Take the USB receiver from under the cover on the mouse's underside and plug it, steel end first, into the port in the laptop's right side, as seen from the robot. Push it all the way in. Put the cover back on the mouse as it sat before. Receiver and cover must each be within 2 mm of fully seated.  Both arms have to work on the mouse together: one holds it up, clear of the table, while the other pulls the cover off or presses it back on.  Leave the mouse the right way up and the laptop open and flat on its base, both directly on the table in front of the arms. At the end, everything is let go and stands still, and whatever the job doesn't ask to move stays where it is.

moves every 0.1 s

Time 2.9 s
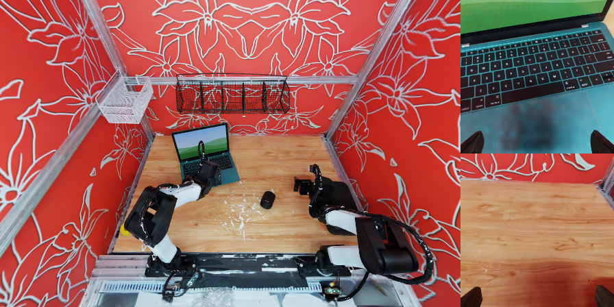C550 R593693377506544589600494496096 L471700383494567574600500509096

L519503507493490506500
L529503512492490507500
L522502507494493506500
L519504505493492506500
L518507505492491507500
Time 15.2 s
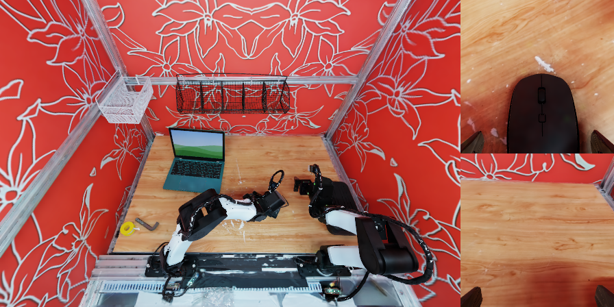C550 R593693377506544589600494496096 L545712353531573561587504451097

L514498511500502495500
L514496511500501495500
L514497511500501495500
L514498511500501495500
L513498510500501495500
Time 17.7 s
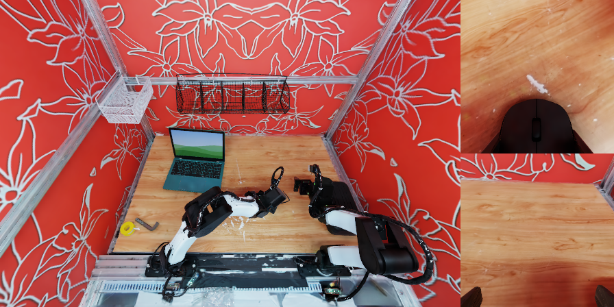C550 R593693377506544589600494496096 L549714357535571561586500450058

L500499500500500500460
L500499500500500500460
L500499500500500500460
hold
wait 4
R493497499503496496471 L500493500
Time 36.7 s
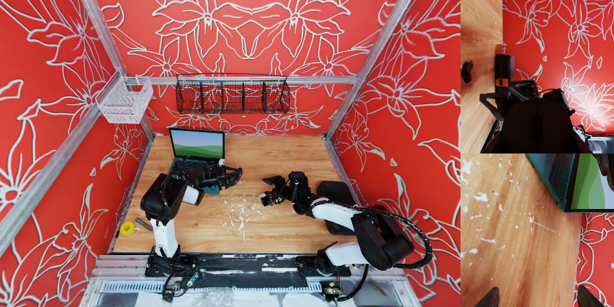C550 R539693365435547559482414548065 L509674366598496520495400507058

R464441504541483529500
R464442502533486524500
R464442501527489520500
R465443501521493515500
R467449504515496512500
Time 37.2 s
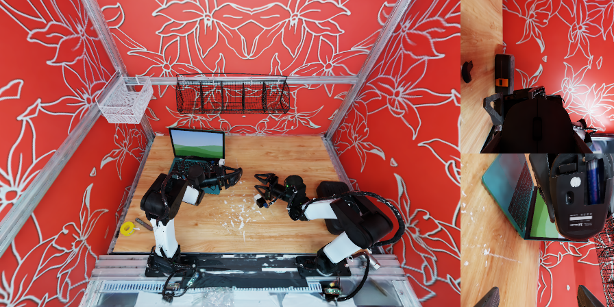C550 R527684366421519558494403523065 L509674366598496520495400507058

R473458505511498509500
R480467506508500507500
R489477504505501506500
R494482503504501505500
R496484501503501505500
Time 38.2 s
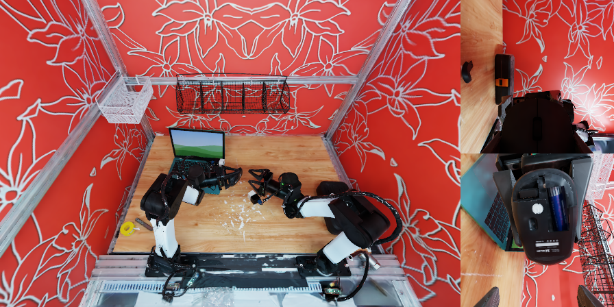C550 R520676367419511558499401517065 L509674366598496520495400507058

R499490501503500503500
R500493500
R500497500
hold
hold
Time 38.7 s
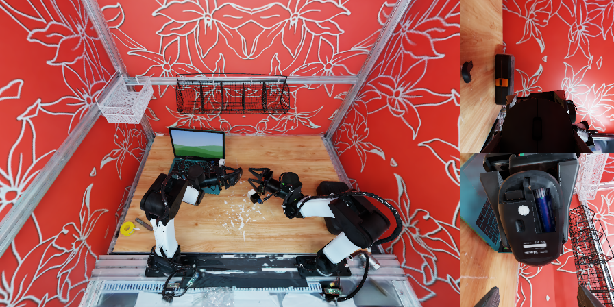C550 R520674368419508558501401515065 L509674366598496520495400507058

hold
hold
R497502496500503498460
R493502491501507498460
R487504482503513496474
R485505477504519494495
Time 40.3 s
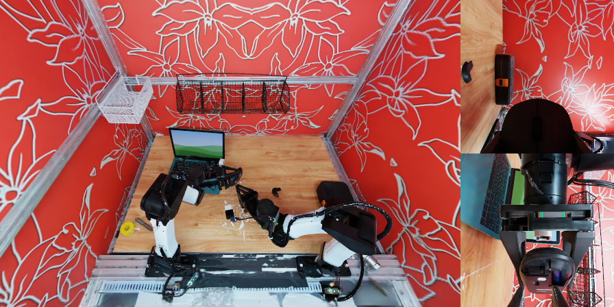C550 R506676353446508584495400506022 L509674366598496520495400507058

R494502504502503498500
R494502502
R495501503
R496501503
R497501502
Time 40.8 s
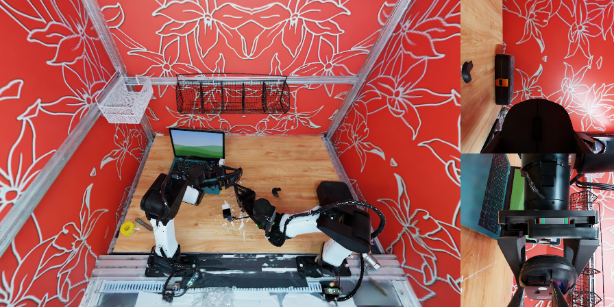C550 R504676354448508585494400506022 L509674366598496520495400507058

R498501502
hold
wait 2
R498502502
R495503504
R496502504
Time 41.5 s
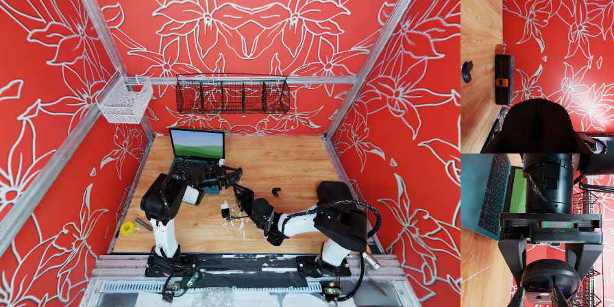C550 R503677355448508585493400505022 L509674366598496520495400507058

R496501504
R498500504
R498500505
R499501506
R499501506
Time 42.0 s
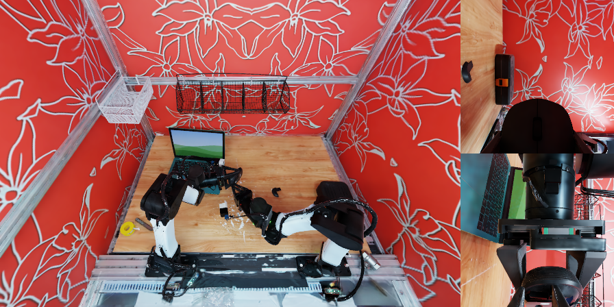C550 R502677356448507585493400505022 L509674366598496520495400507058

R500501505
R500501505
R501501505
R501500505
R501501504
R501500504
R501501504
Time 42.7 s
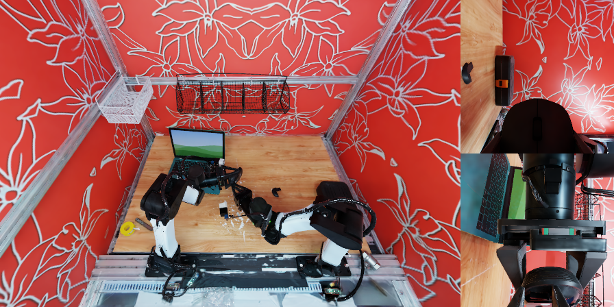C550 R502677356448507585493400504022 L509674367598496521494400507058

R501501504
R500501503
hold
hold
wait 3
R500500500500500500495
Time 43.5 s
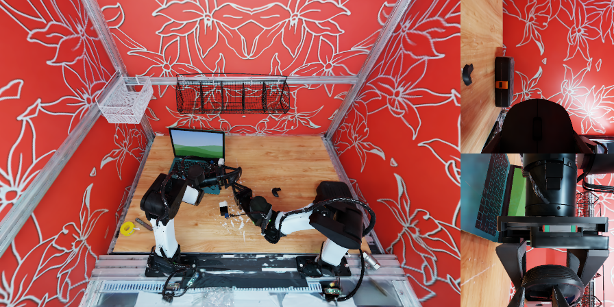C550 R502677357448507585493400504021 L509674367598496522494400507058

R500500500500500500495
R500501499499500499490
R500501499499500499491
R500501500499500500494
R500501500500500500495
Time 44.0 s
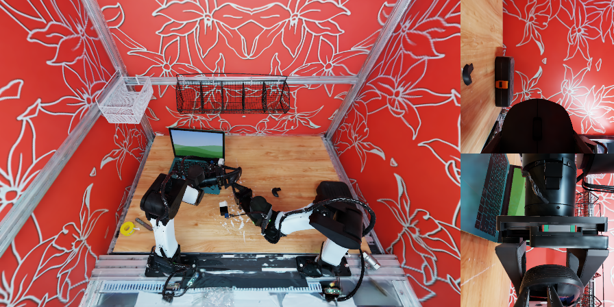C550 R502677357448507585493400504014 L509674367598496521494400507058

hold
R500501500500500500505
R501501499
R502500498
R504500497
R507500495
R510500493
R513500491
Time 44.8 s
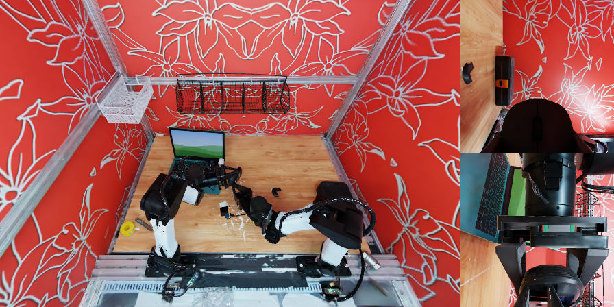C550 R502677357447507585493400504014 L509674366598496520495400507058

R513500492
R514500492 L499500503
R515499492 L497500505
R516499491 L497499505
R516499492 L497499505
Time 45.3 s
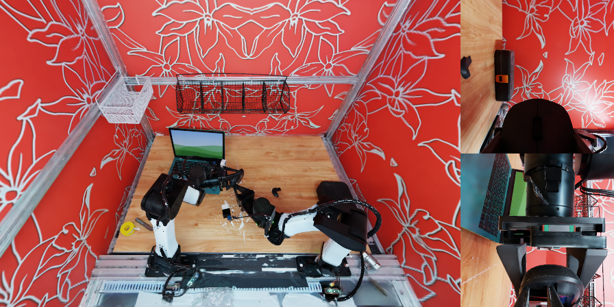C550 R504677355445507583493400505014 L511674364599496517495400507058

R517499492 L495499507500497499490
R519499493500503500500 L494500508500496499490
R518499494500504499500 L493500509500496500490
R517500495500504499500 L492501511499495500490
R515501496500504499500 L492503512498495500490
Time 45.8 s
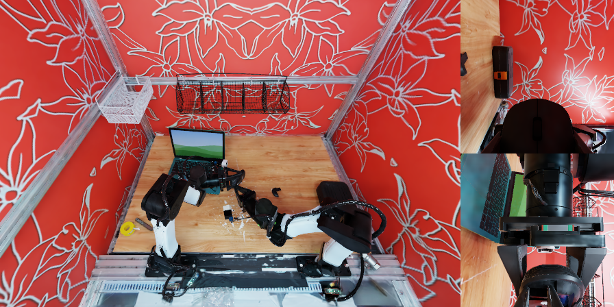C550 R504676353444507583494400505014 L512673363599495514494400506058

R515501497500505499500 L491503513498494500490
R515501497500505499500 L491503513498494500490
R515501497500505499500 L491503513498494500490
R516501498500505499500 L491503513498494500490
R516501498500505499500 L491503513498494500490
R524504501495503501500 L491503513498494500490
R533507505490502502500 L491503513498494500490
R551514512480500506500 L491503513498494500490
R567521522471500509500 L490503515498493500490
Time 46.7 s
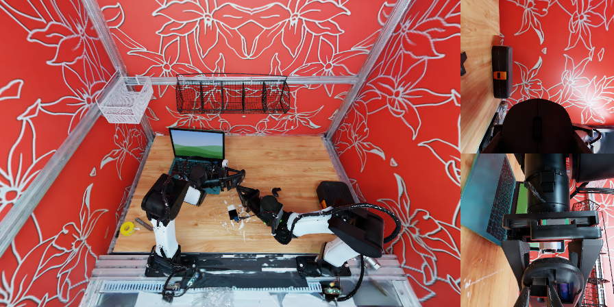C550 R510676354438513578498401514014 L511673364599495516494400506058

R578528529464501510500 L489503514499494500490
R572533526461498511500 L496505504
R542538510458487513500 L499505502
R522540504457481514500 L499505502
R495535511457480516500 L499504502
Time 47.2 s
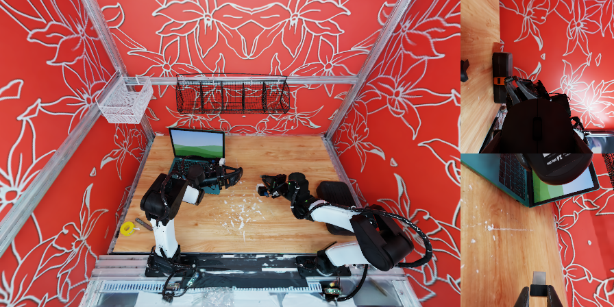C550 R538684372439536570513417554014 L510673366598495518494400506058

R477528520458481518500 L499504502
R465527524458482518500 L499504502
R464526524458484518500 L499504502
R468525526457486517500 L500503501
R471525526457487516500
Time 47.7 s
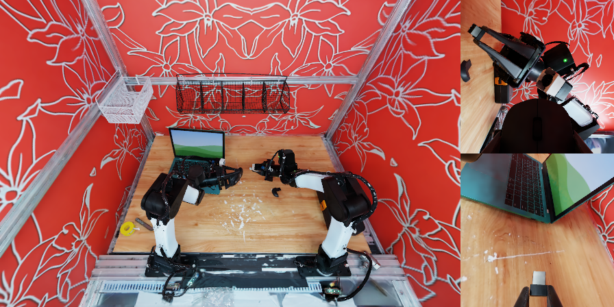C550 R527693390420546539515452586014 L510673366598495518494400507058

R472525525456487516500
R472526522455488515500
R472526512461490512500
R471526502467492509500
R470525490476494506500
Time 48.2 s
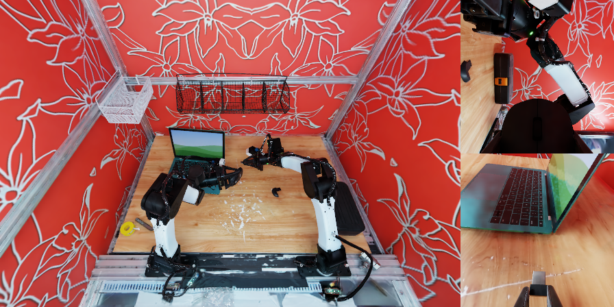C550 R517701406411543515511490599014 L510674366598495519494400507058

R467523487483495504500
R462522485489496502500
R460520488493497502500
R466516493496498501500
R474514497
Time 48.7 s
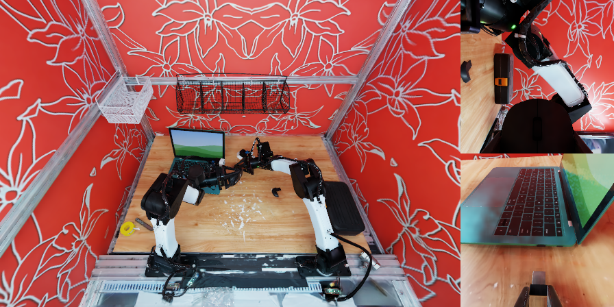C550 R505709402409542506507501600014 L509674366598495519494400507058

R485510500
R492507499
R495506498
R496506497
R496507497
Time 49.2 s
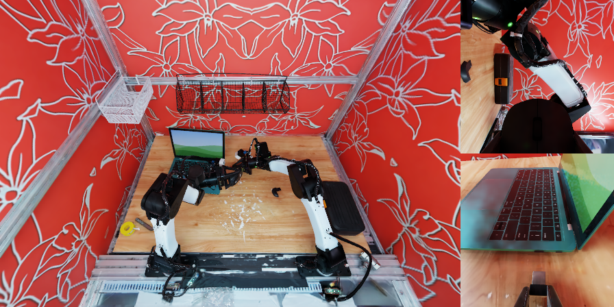C550 R503709403409541507508501600014 L509674366598495519494400507058

R496507497
R496507496
R496505496
R497503497
R499502499
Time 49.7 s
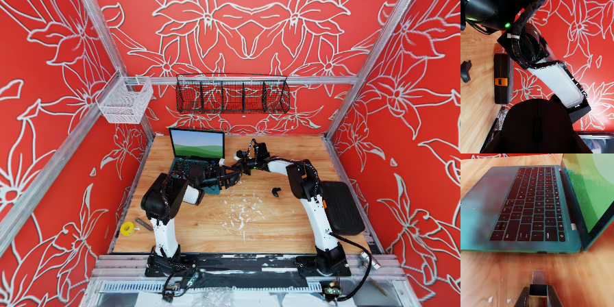C550 R502710402409542506507502600014 L509674366598495519494400507058

R501502500
R502501500
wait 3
R499501500
R497502501500498500500
R493503502501497499500
R490503502501496498500
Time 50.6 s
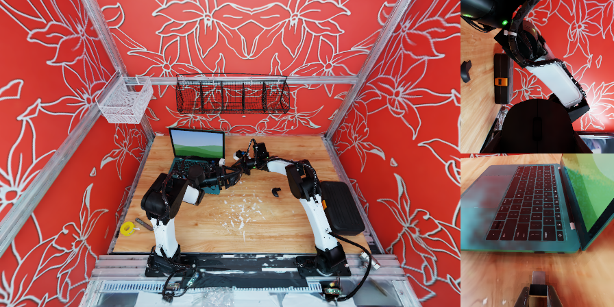C550 R501711404410542506507501600014 L509674366598495519494400507058

R489503499501495498500
R491502497501496498500
R492503496500496498500
R493505496500497498500
R493505498500497498500
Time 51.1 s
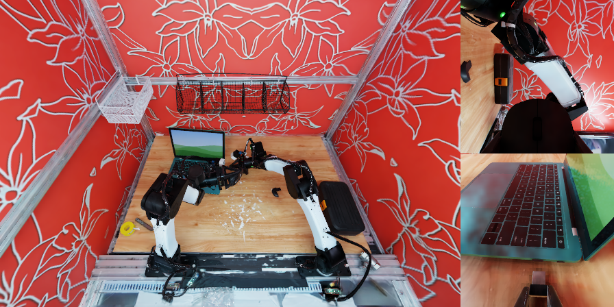C550 R498712404410543503504500600014 L509674366598495519494400507058

R494504497500498498500
R494503497
R496502497
R497501498
R497501498
R498500498
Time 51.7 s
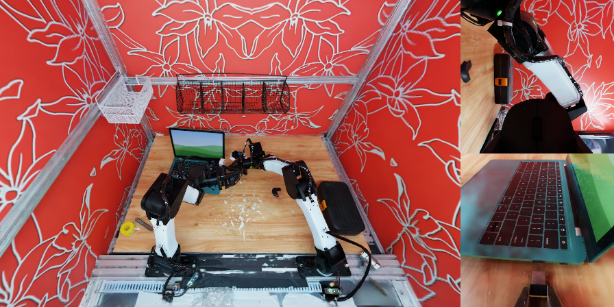C550 R497713404410544503503500600014 L509674366598495519494400507058

R498500498
R498500498
R498500498
hold
hold
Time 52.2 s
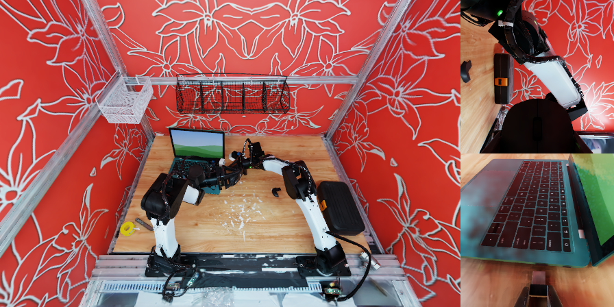C550 R496713403411545502502500600014 L509674366598495519494400507058

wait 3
R499500501
R498500502
R496500502
R496500501
R495500500
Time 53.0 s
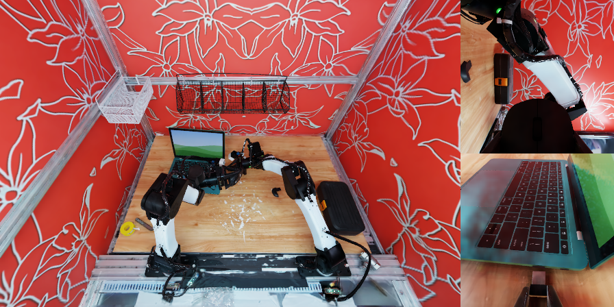C550 R496713404411545502502499600014 L509674366598495519494400507058

R495500500
R497500500
hold
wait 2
R499500500
R498500500
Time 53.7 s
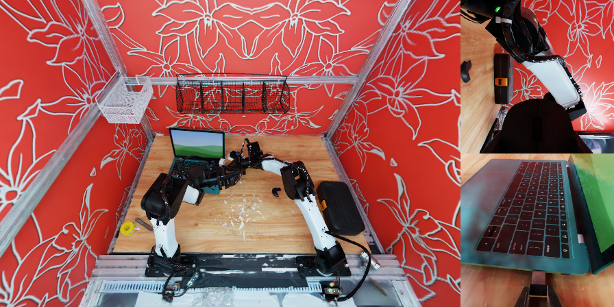C550 R495713404411545502502499600014 L509674366598495519494400507058

R497500500
R496500499
R497500499
hold
hold
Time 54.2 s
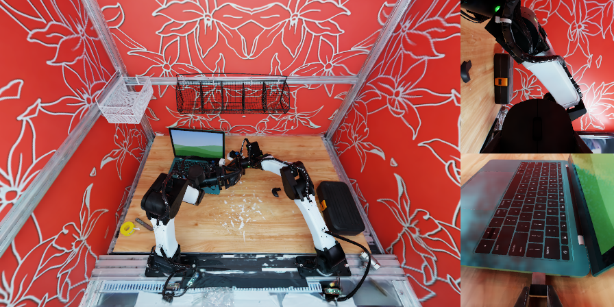C550 R494713404411545502502500600014 L509674366598495519494400507058

hold
R497500500
R496500500
R495500500
R495500501
R495500501
R496500500
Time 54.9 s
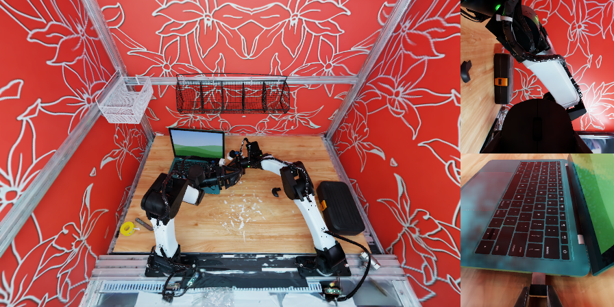C550 R494713404411545502502502600014 L509674366598495519494400507058

R496500500
R496500500
R496500500
R496500500
R496500500
R496500500
R496500500
R497500500
R497500500
R497500499
R497500499
R497500499
R497500499
R497499499
R497499499
R497499500
R497500500
R497500500
R497500500
R498501500
R498501500
R497501499
R498501499
R498501498
R498501498
R498501497
R498500497
R498500497
R499500497
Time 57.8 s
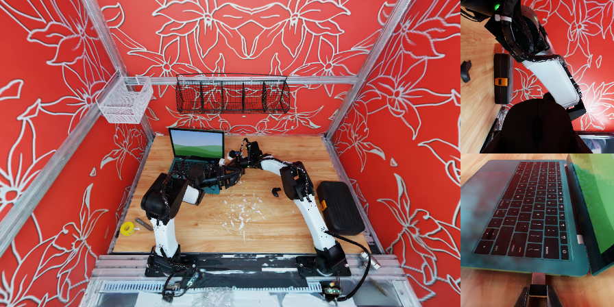C550 R494713405411545502503501600014 L509674366598495519494400507058

R499499497
R499499497
R499499497
R499499498
R499499498
R499499498
R499500498
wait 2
R499501498
R500501498
R500501497
R500501497
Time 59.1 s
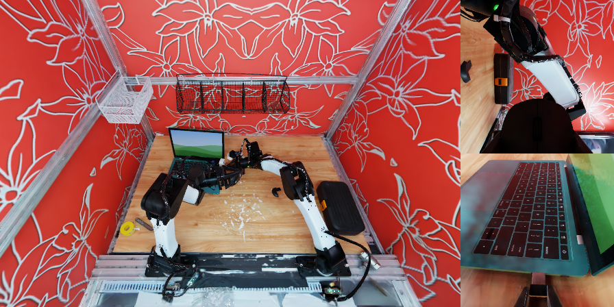C550 R494713405411545503503500600014 L509674366598495519494400507058

R500501496
R501501496
R501501495
R502500495
R502500494
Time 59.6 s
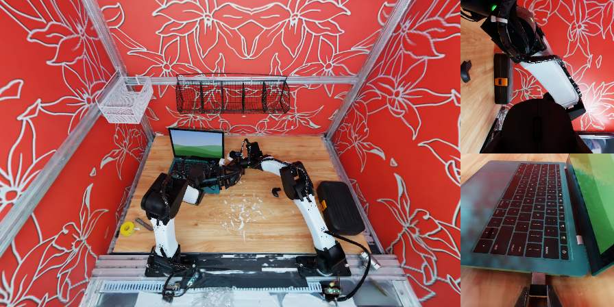C550 R494713405410543503502498600014 L509674366598495519494400507058

R503499494
R503498494
R503498495497499498500
R503497495497499498500
R503497495497500498500
R501497496497499498500
R501497496497499498500
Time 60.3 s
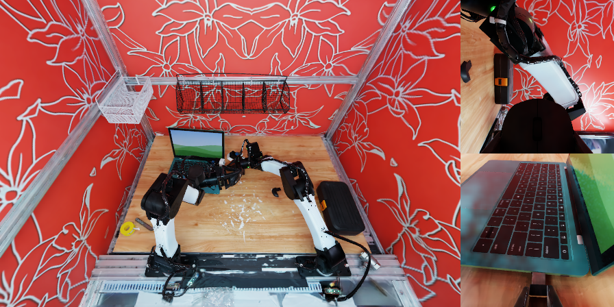C550 R494714405410543503502497600014 L509674366598495519494400507058

R501497497497499498500
R500497497497499499500
R500497497497499499500
R499498497
R499498497
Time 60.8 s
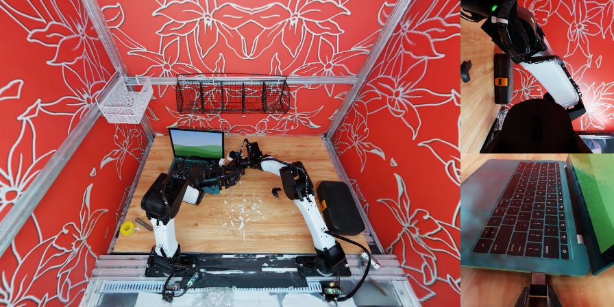C550 R494714405410544503503498600014 L509674366598495519494400507058

R498498496
R498498496
R498498496
R497498496
R497498495
R497498495
R496497495
R497500500
R497500500
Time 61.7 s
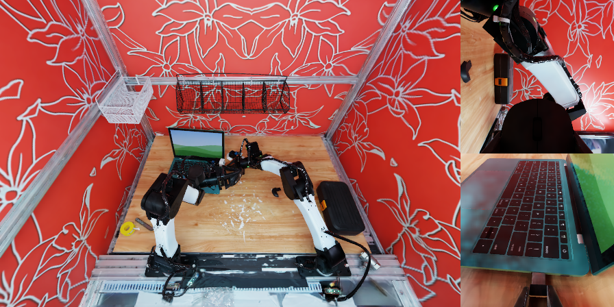C550 R493714405411545503503500600014 L509674366598495519494400507058

R496500500
R497500500
R497500500
R497500500
R497500500
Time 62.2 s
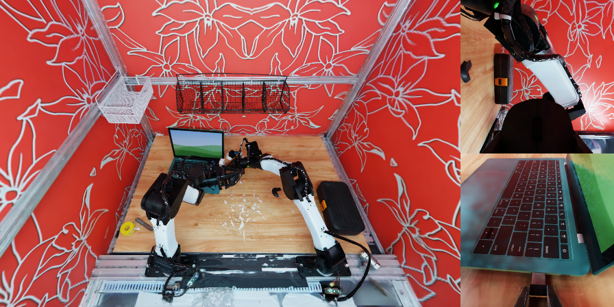C550 R493714405411546502503501600014 L509674366598495519494400507058

R497500500
R497500500
R498500500
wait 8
R499500499
hold
hold
hold
R500500500500500500500
hold
hold
hold
hold
hold
hold
hold
R498500500
R497500500
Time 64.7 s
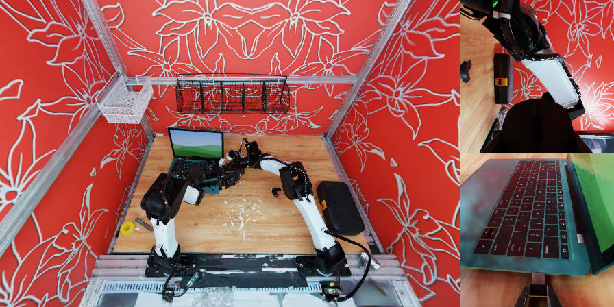C550 R493714405411545502502501600014 L509674366598495519494400507058

R495500500
R494500500
R495500501
R494500500
R494500500
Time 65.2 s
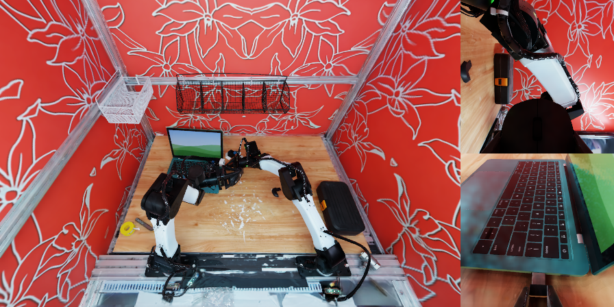C550 R492714406411545502502500600014 L509674366598495519494400507058

R494500499
R494500499
R495500498
R495500498
R494500498
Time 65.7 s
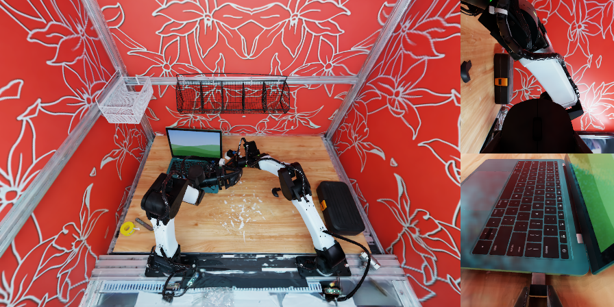C550 R491714406411545502502500600014 L509674366598495519494400507058

R492500498
R492500498
R493500498
R493501497
R494500497
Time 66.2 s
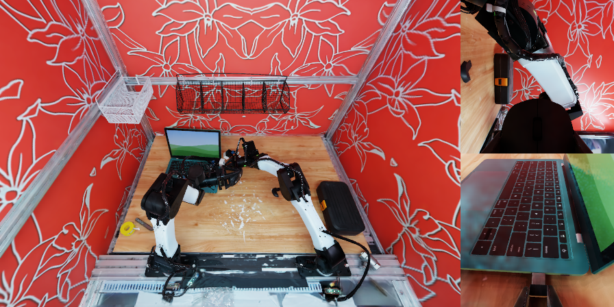C550 R489714406411545503503500600014 L509674366598495519494400507058

R495500496
R495500496
R494500501
R492500501
R492500500
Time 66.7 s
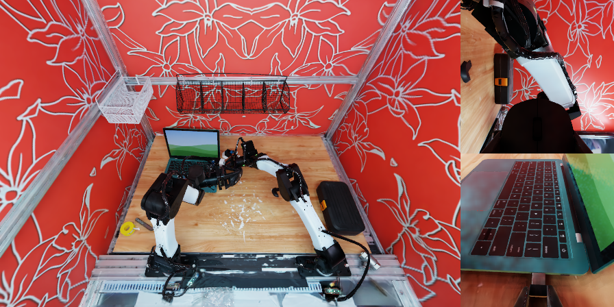C550 R487714407411545502502499600014 L509674366598495519494400507058

R494500498
R496499498
R494499498
R493500498
R493501498
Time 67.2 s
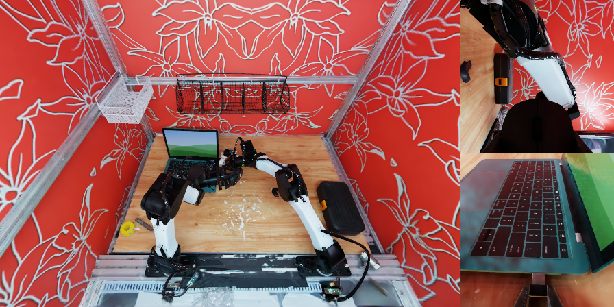C550 R486714407411545502503500600014 L509674366598495519494400507058

R494500498
R493500498
R494500497
R494500497
R494500497
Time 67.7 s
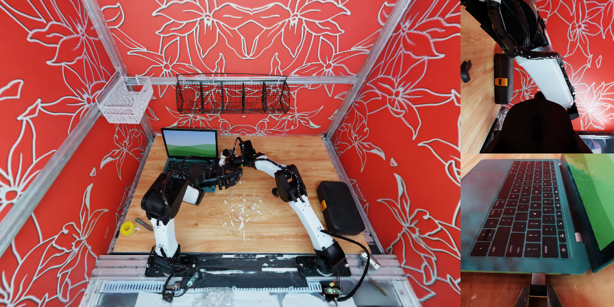C550 R485714408411545503503500600014 L509674366598495519494400507058

R494500497
R494500497
R494500497
R495499497
R494500497
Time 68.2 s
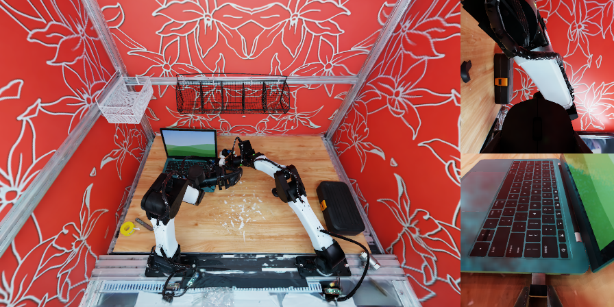C550 R484714408411545503503500600014 L509674366598495519494400507058

R493500497
R492501497
R493501497
R493501496
R493501496
